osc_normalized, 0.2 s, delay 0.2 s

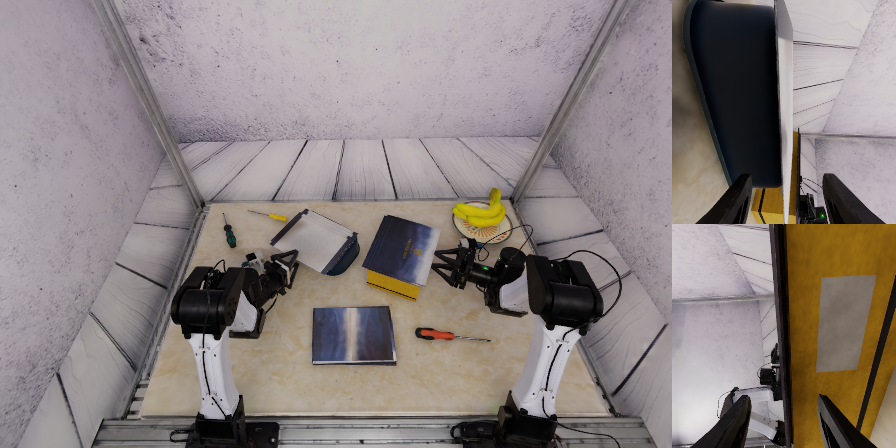R 421 -216 94, 43 90 -5, -7 -3 -100, 50. L 438 195 81, 82 -56 -11, 8 -7 99, 49. Camera -130 58 880, 66 1 -75, 0 -100 -2

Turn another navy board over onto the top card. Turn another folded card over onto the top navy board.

[-0.002, -0.002, -0.006, 0.010, 0.005, -0.004, -0.14, 0.002, -0.002, 0.000, 0.000, 0.000, 0.000, -0.15]
